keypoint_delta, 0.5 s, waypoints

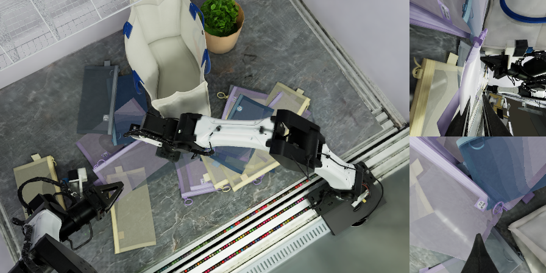R -121 985 233, -35 93 9, 24 0 97, 0. L -239 950 104, 71 35 61, 25 -94 25, 20. Camera 1010, 0 97 26, 100 0 0

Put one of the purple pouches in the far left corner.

R502513500509503495509503495 L497502503496509498507474509
